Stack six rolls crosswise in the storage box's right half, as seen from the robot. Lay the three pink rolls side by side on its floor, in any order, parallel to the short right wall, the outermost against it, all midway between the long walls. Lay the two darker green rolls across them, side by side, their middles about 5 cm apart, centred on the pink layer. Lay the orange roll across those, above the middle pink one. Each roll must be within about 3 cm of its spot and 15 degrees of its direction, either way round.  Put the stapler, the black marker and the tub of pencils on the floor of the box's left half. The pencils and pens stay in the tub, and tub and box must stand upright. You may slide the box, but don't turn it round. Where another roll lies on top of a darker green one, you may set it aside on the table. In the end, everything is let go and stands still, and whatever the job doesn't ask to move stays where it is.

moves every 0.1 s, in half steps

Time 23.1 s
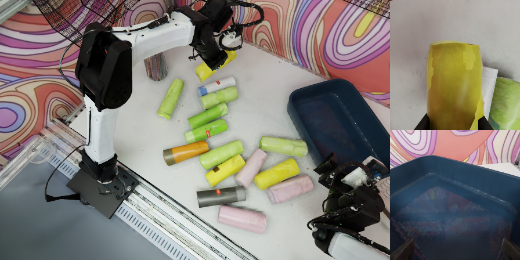C567 R611656291556532577580506440092 L518653383532589532559508420038

L413548609521434478490
L425560592519444483490
L454568569516464491490
L474578551511478495490
L488578538506488499490
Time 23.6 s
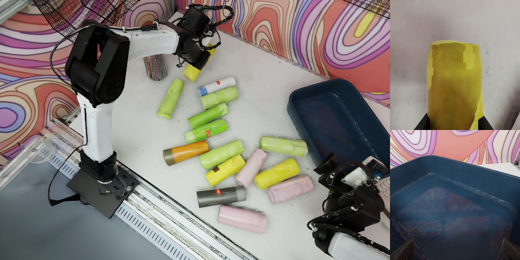C567 R611656291556532577580506440092 L506665394528586544578507438038

L490586526502492504490
L485574520500494504490
L483566516498494505490
L480566509497494508490
L477566503495494509490
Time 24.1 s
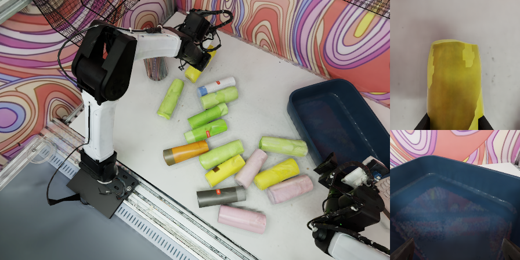C567 R611657291556532577580506440092 L507668396529584546579507439038

L479560503495494509523
L484556503495494509523
L481556502493494510520
L481550502495496509500
L484542503497496508500
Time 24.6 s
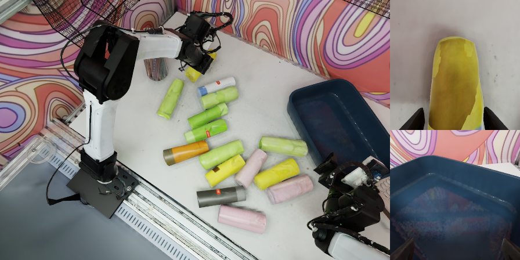C567 R611657291556532577580506440092 L507670396528585545579506439059

L484540503497496508500
L482540504497496508500
L484540503497496508500
L484536503497496508500
L486524504498496505500
L491510504
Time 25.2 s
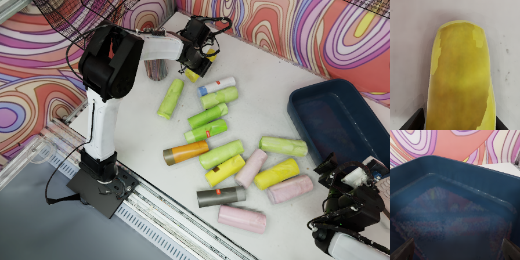C567 R611657291556532577580506440092 L506675396524587543579508440059

L495502504
hold
hold
hold
R501468497504500498460 L498474496502500499500
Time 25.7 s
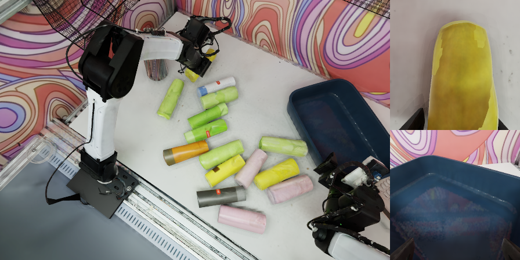C567 R611656291556532577580506440083 L505675397524586544580508440059

R502434495507502497460 L496448495504500498500
R510422463504514500468 L493408484
R519426430497526503488 L490368472
R528482376481546517494 L479336457505496496500
R534540331467562530500 L471326445506494493500
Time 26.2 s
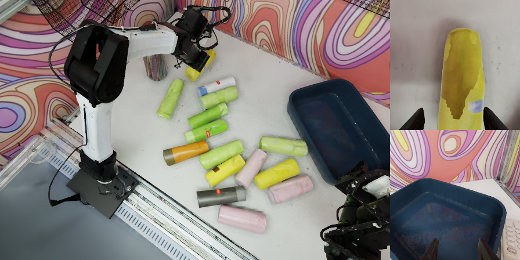C567 R613639281565526571572509431042 L502661394523586545581509441059

R525582301459570540500 L451338425504490494500
R513598288457574546500 L430358406500488496500
R495586292463572545500 L412382390497484497500
R482572298469570542500 L407394386497484497500
R467566302473568543500 L403402386498482496500
